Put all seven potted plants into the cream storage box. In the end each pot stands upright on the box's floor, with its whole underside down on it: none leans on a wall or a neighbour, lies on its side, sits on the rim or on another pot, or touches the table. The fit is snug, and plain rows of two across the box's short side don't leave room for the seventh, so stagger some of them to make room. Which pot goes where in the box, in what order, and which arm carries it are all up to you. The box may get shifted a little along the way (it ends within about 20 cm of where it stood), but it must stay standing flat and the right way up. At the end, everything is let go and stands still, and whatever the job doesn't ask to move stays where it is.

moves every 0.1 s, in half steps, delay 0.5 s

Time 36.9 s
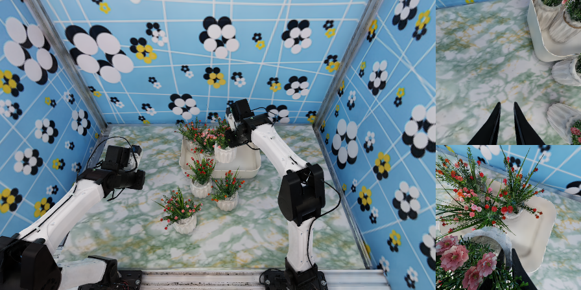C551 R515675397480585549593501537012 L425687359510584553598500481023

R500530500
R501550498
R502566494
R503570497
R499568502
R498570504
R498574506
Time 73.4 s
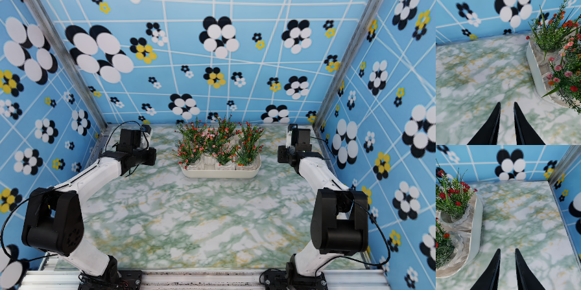C551 R569686390504573569600500494023 L430687389513573567598500481023

hold
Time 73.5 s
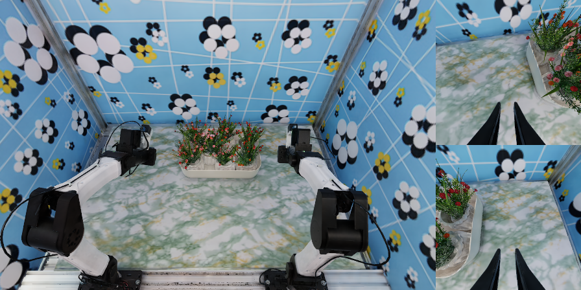C551 R569686390504573569600500494023 L430687389513573567598500481023

done
